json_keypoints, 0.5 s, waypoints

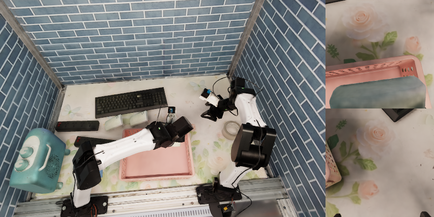R 361 -297 161, 33 58 -75, 87 -50 0, 73. L 260 -121 158, 57 -22 -79, -21 -97 12, 65. Camera -119 -46 904, 57 -4 -82, -9 -100 -1
{"right": {"points": [321.8, -366.7, 250.3, 321.0, -274.1, 161.0, 401.6, -320.3, 160.7]}, "left": {"points": [191.7, -94.6, 253.5, 251.1, -162.4, 163.6, 268.7, -79.5, 153.2]}}

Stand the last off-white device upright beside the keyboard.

{"right": {"points": [321.7, -366.7, 250.4, 320.9, -274.1, 161.1, 401.5, -320.2, 160.8]}, "left": {"points": [261.8, -41.6, 306.8, 299.5, -112.2, 214.6, 327.1, -76.9, 209.9]}}
